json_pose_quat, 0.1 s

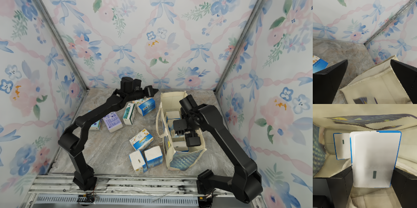R 223 -200 252, 32 7 -94, 94 13 33, 51. L 450 -19 283, 57 -77 -30, -44 -59 67, 85. Camera -126 -51 867, 63 1 -77, 3 -100 1
{"right": {"position": [0.223, -0.200, 0.252], "rotation": [0.098, 0.646, 0.745, 0.134], "gripper": 0.051}, "left": {"position": [0.450, -0.019, 0.283], "rotation": [0.446, 0.805, -0.062, 0.386], "gripper": 0.085}}

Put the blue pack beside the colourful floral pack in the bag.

{"right": {"position": [0.225, -0.199, 0.239], "rotation": [0.079, 0.646, 0.752, 0.107], "gripper": 0.011}, "left": {"position": [0.461, -0.017, 0.274], "rotation": [0.412, 0.822, -0.086, 0.383]}}
